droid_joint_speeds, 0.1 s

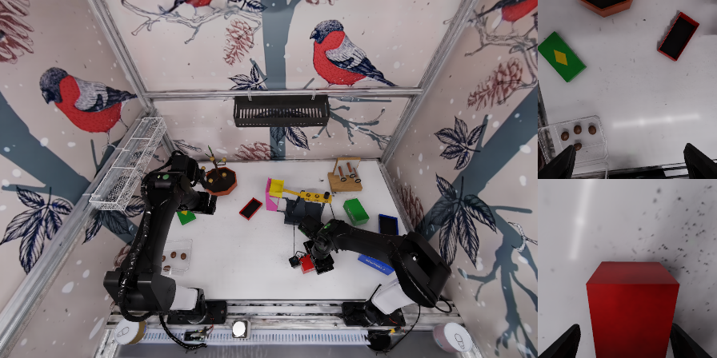R joints 44 89 50 -50 -4 -66, 172 -123 38, -3 8 -100, 94 34 0, 75. L joints -1 82 89 -82 2 5, 286 292 247, 28 -3 -96, -10 -99 0, 90. Camera -121 34 899, 64 2 -77, 1 -100 -2

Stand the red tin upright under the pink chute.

[0.01, 0.01, 0.00, -0.02, 0.00, 0.01, 0.18, 0.00, 0.00, 0.00, 0.00, 0.00, 0.00, 0.00]
